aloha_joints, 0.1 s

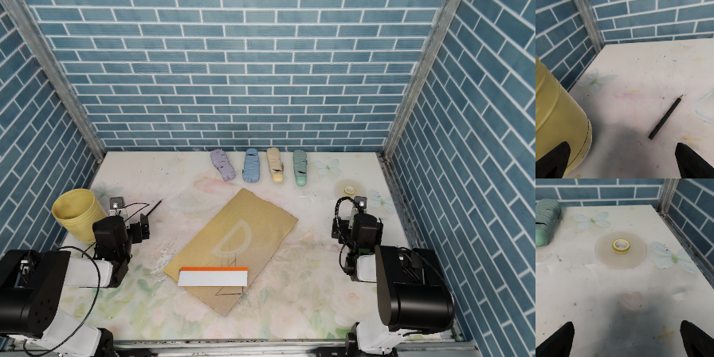R joints -5 88 21 39 7 0, 370 -361 70, 85 -21 -48, -19 -98 8, 94. L joints -3 88 20 46 -20 2, 373 345 90, 88 30 -37, 25 -95 -17, 94. Camera -140 -72 862, 66 -2 -75, -2 -100 1
[-0.052, 1.542, 0.351, 0.799, -0.343, 0.038, 1.00, -0.088, 1.532, 0.372, 0.678, 0.124, -0.007, 1.00]

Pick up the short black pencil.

[-0.037, 1.529, 0.380, 0.724, -0.299, 0.057, 0.57, -0.088, 1.532, 0.372, 0.678, 0.124, -0.007, 1.00]
